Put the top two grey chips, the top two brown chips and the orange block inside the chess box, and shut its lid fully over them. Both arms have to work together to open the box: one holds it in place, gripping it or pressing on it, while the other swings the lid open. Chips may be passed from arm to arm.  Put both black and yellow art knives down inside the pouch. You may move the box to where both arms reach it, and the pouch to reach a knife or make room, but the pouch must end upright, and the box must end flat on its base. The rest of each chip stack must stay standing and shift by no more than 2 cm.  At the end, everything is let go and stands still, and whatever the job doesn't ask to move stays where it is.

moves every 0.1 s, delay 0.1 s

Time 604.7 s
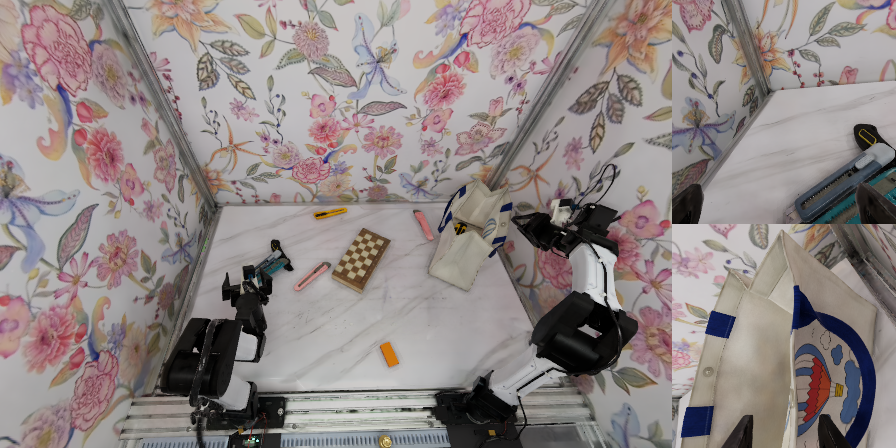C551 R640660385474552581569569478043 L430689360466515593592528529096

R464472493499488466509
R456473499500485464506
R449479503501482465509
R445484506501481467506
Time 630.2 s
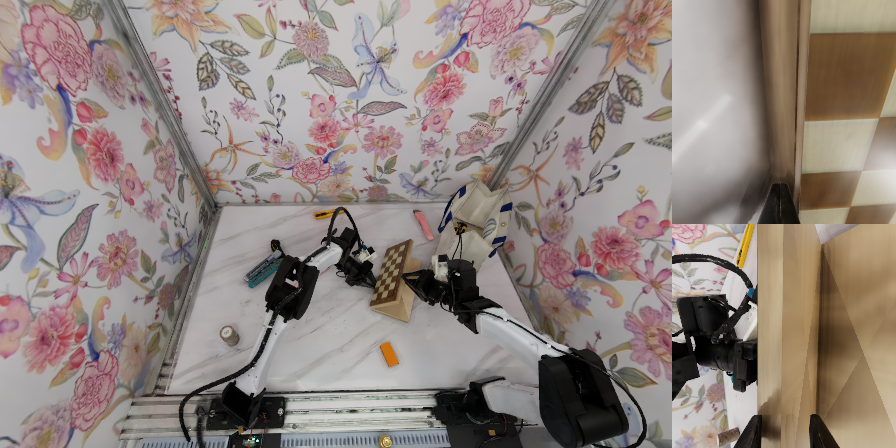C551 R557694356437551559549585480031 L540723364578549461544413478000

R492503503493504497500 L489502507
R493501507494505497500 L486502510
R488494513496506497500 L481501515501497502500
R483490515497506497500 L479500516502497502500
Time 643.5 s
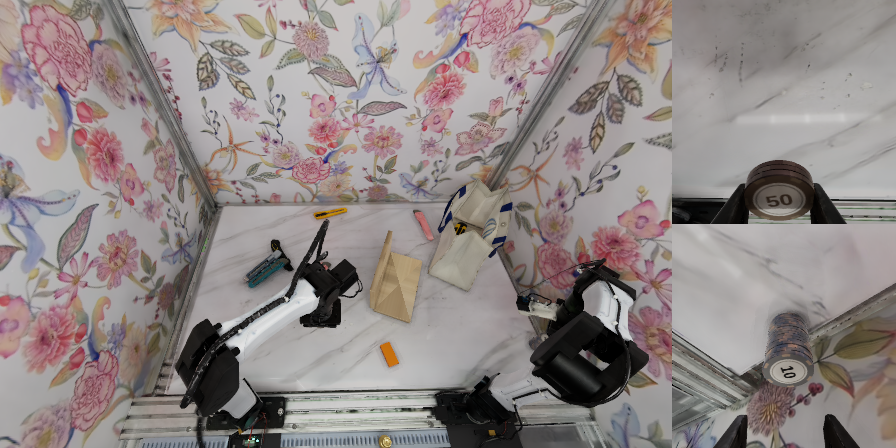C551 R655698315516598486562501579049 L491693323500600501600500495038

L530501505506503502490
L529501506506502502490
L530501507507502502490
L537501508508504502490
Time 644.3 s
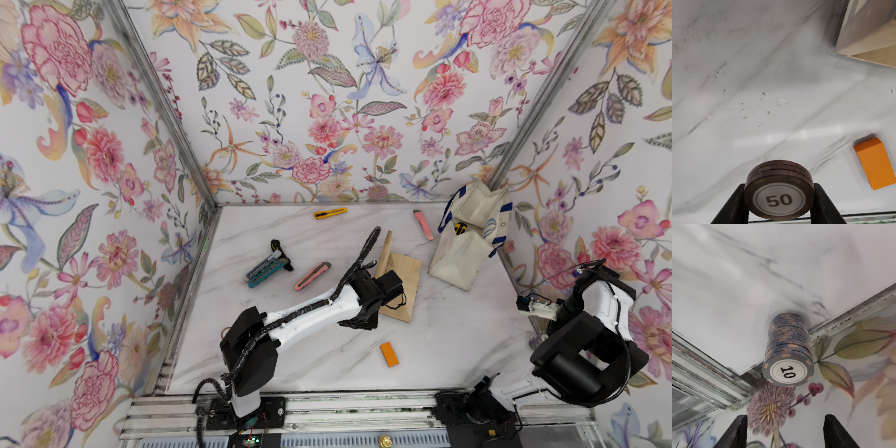C551 R655698315516598486562501579049 L516694326500599512598502482038

L527504509507503502490
L528506510507504501490
L530506513507504501490
L536506517508505501490
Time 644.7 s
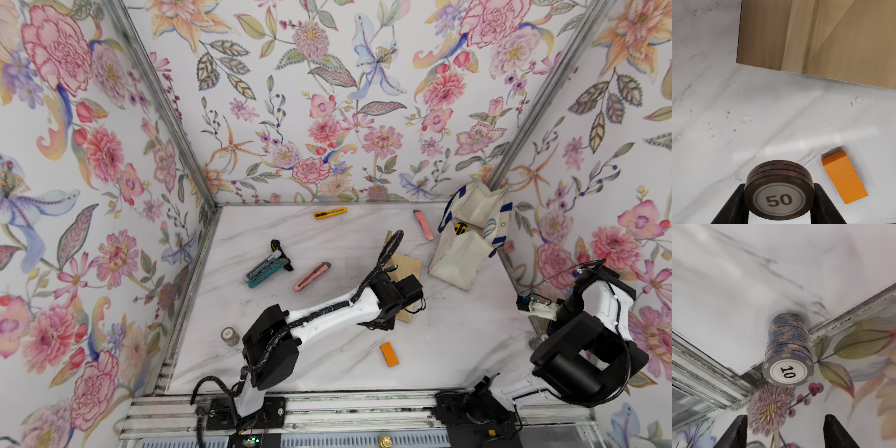C551 R655698315516598486562501579049 L527695328501598517597503477038

L528506514507504501490
L525509517506505501490
L525510521506506500490
L531510526507508499490
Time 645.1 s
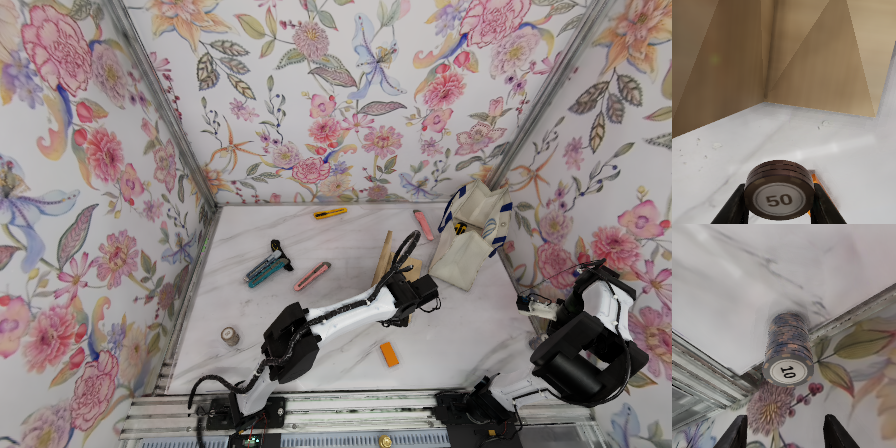C551 R655698315516598486562501579049 L538697332503597522596503473038

L523510523506506500490
L517510524505506499490
L512507524504505498490
L511506526503504498490
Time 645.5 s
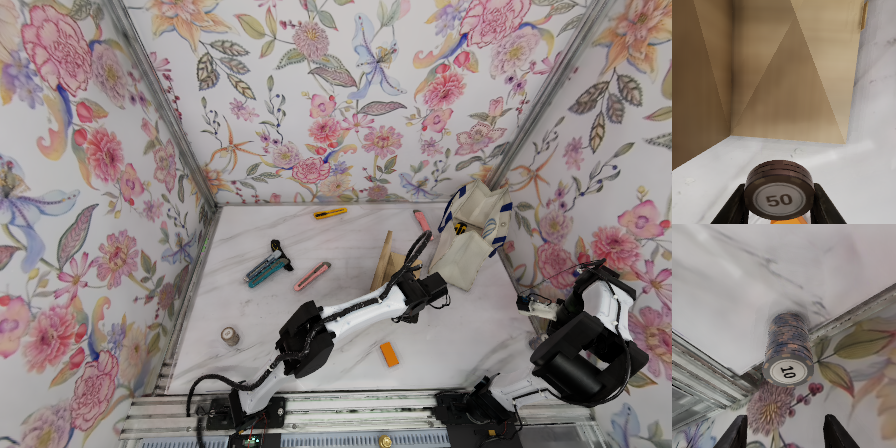C551 R655698315516598486562501579049 L547700338507596526594502466038

L511506524503504498490
L510507520502504498490
L507508515501504498490
L507507513501503498490
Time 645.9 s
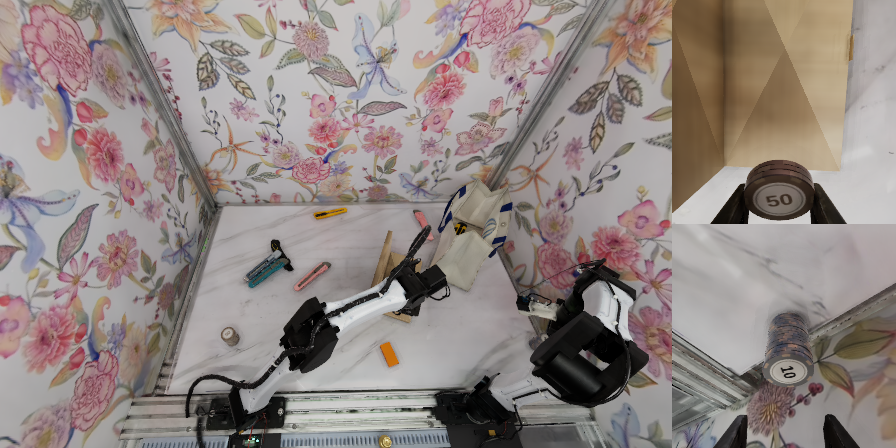C551 R655698315516598486562501579049 L549701343510596527593501463038

L507505513501502498490
L507505513501502498490
L507506513500502498490
L505506511
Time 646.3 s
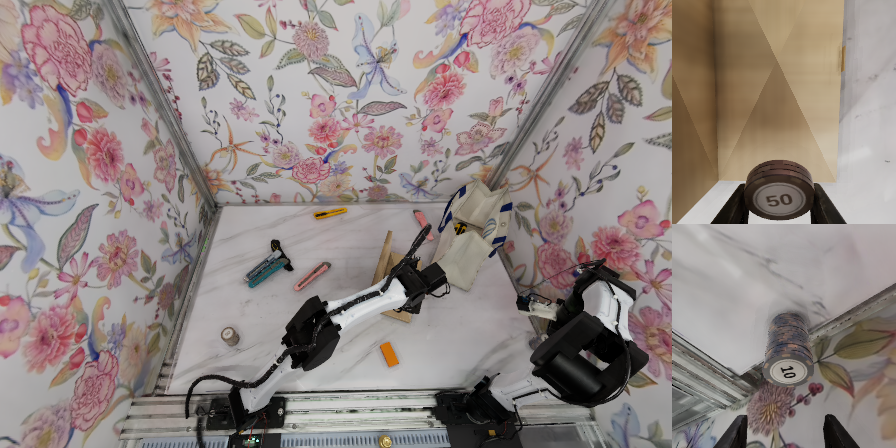C551 R655698315516598486562501579049 L551702345512595528592500461038

L503505509
L501504507
L501503506
L501504506
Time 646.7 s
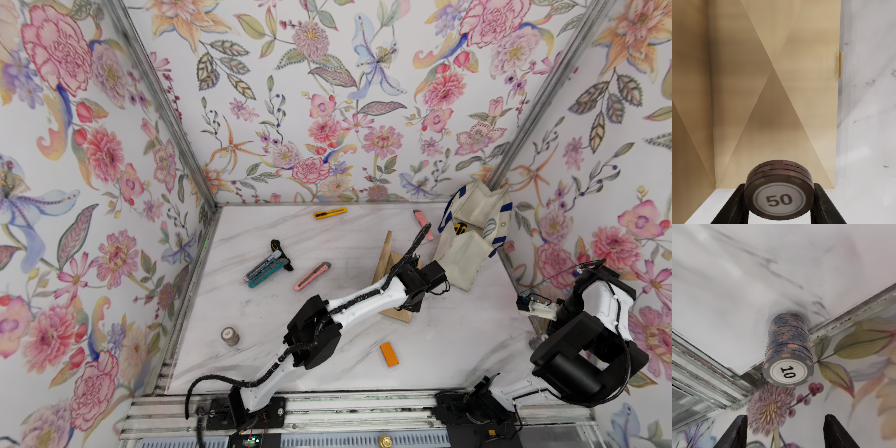C551 R655698315516598486562501579049 L552703346513595527592499461038

L501504506
L500504505
L500503504
hold
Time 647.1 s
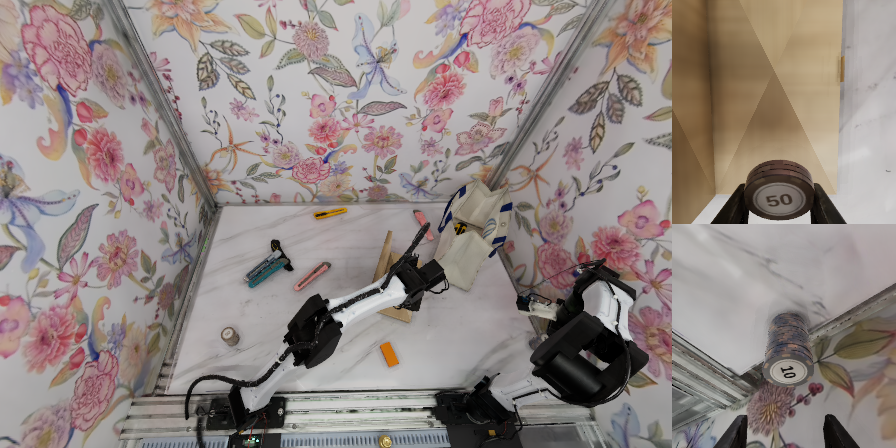C551 R655698315516598486562501579049 L552704347513595527592499461038

hold
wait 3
L491496488500498502490
L482492476500495503490
L475488467500493504490
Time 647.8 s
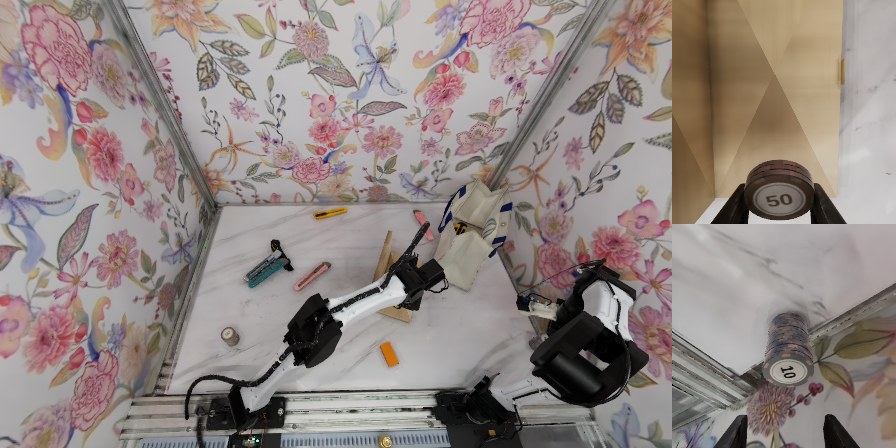C551 R655698315516598486562501579049 L551705347512596527592499461038

L469476465501491503490
L468466467502490500490
L464466472502489500490
L457473477501488501490
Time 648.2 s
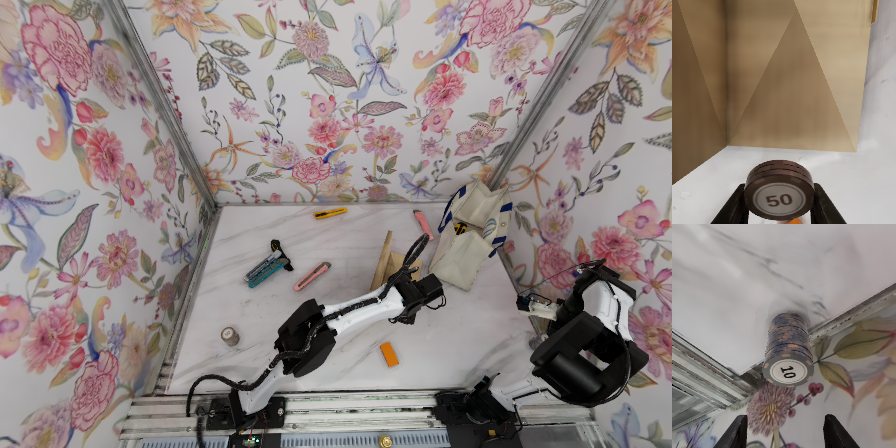C551 R655698315516598486562501579049 L544703336507597525594502466038

L452479481500488503490
L451483482498489503490
L449484485498489503490
L447484488497489502490
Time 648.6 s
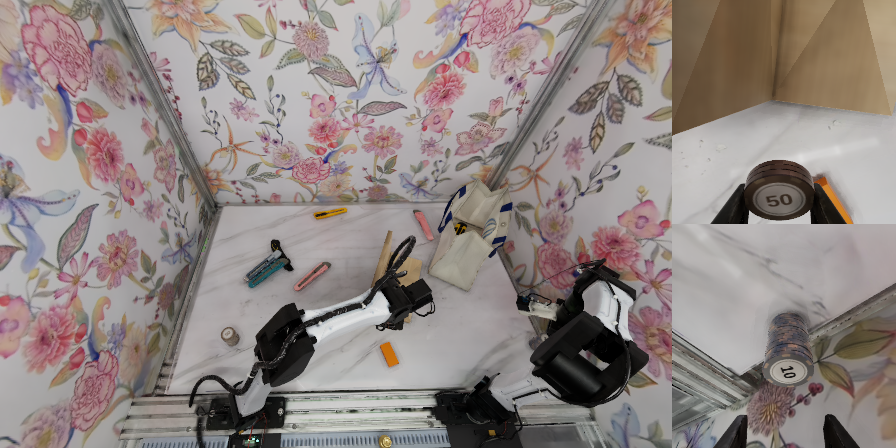C551 R655698315516598486562501579049 L531699330502597523597504475038

L447485489496489501490
L447487490495489501490
L447489489494489501490
L448492488494490501490
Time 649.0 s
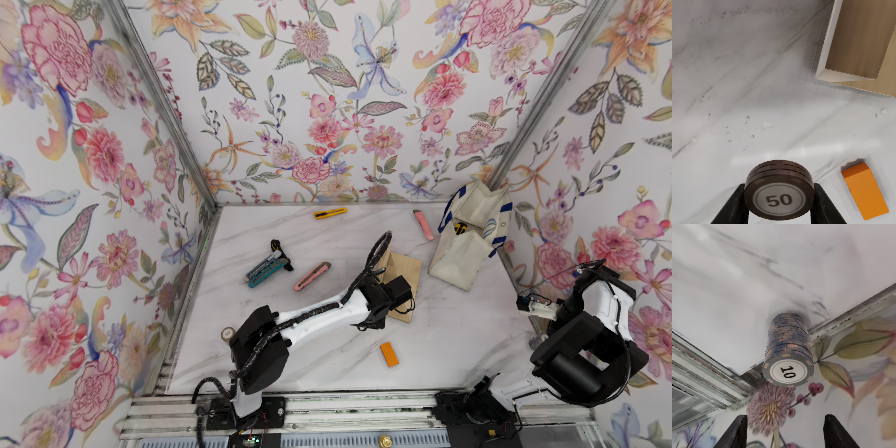C551 R655698315516598486562501579049 L516696328500598520599503485038

L447493487493490501490
L447494486493491501490
L449494486493491501490
L448495486493491501490
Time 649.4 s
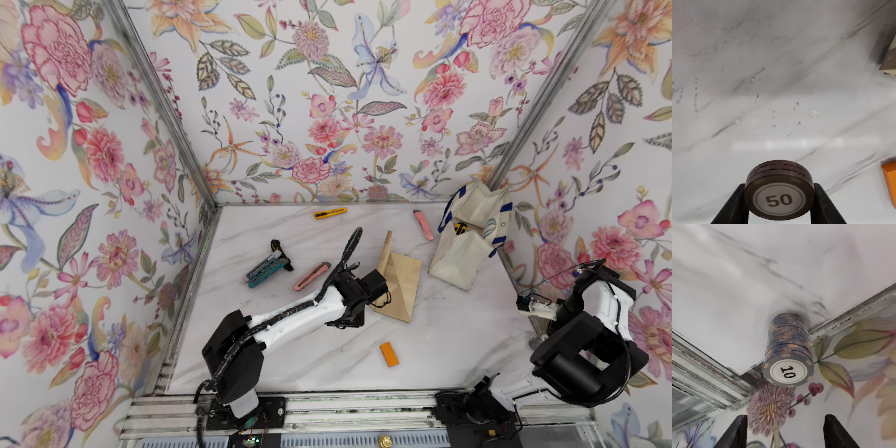C551 R655698315516598486562501579049 L503695327498599515600502494038

L448496486493492502490
L448497486493493502490
L448498485493493502490
L448498484493493502490
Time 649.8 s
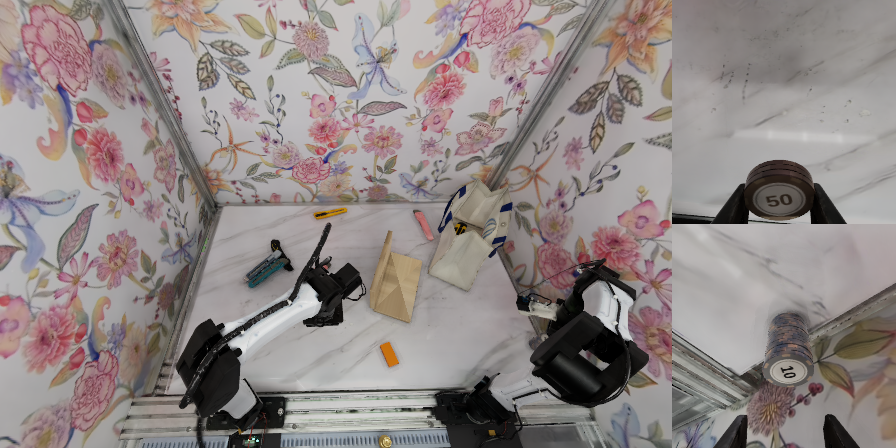C551 R655698315516598486562501579049 L489695326498600509600502504038

L450499483493494502490
L450499483493494501490
L449500483492494501490
L451500482493494501490
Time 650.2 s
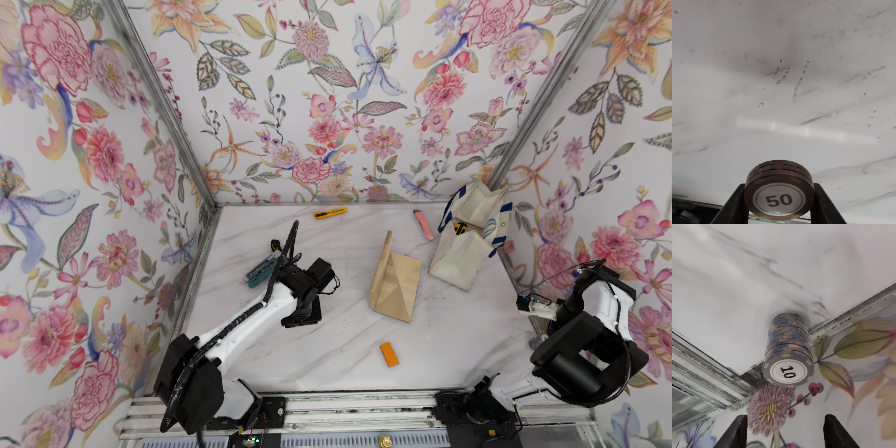C551 R655698315516598486562501579049 L472695325498600504599502516038

L452500482493494501490
L452501481493494501490
L454501481493494501490
L454502481493494501490
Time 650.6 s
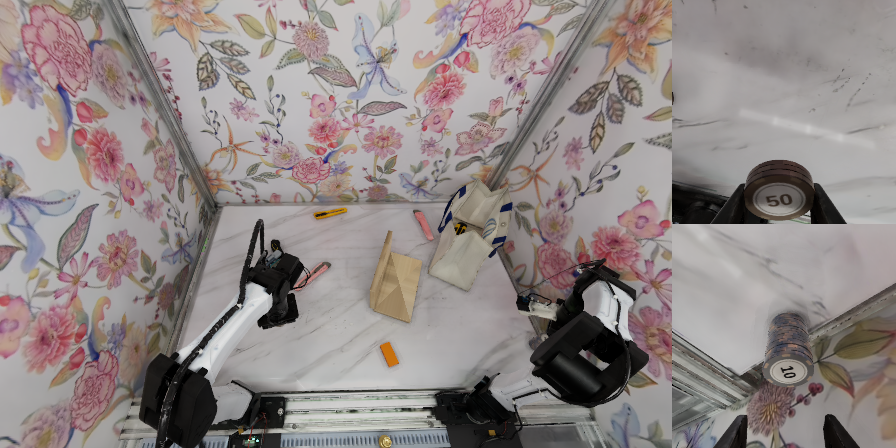C551 R655698315516598486562501579049 L459695323498600501597502525038

L455502481494495500490
L457502481494495499490
L457502482495495499490
L460503483496496498490
